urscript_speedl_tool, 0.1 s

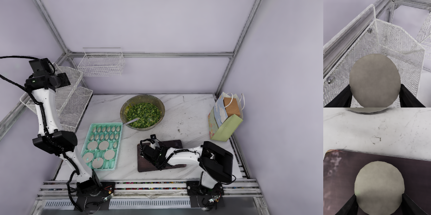R -42 833 330, -17 80 58, 96 1 27, 61. L -573 492 596, -39 56 72, 89 3 46, 64. Camera 876, 0 77 64, 100 0 0

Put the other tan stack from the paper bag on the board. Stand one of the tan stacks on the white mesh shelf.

speedl(in_tool([0.000, 0.000, 0.000, -0.01, -0.03, 0.00]), a=5) # right
rq_move(91) # right
speedl(in_tool([0.016, -0.020, 0.025, 0.00, 0.07, -0.02]), a=5) # left
rq_move(85) # left
